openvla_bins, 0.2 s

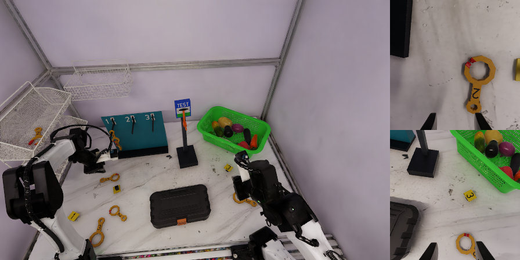R 160 170 664, -21 -8 97, 93 -31 17, 37. L -439 178 872, 17 52 83, 32 77 -55, 34. Camera 822, -1 -70 -72

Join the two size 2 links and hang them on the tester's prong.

128 128 128 128 128 128 103 124 130 131 126 131 133 96
